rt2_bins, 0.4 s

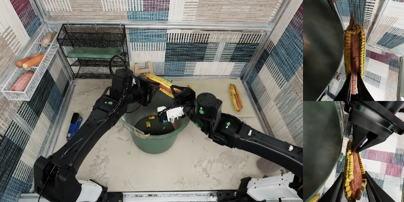R 316 -8 349, 87 47 -16, 9 18 98, 47. L 357 58 340, 61 -73 -31, 37 -8 93, 12. Camera -147 94 885, 62 -2 -79, -2 -100 1

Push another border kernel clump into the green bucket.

0 128 128 128 128 128 128 247 128 129 128 132 134 126 190
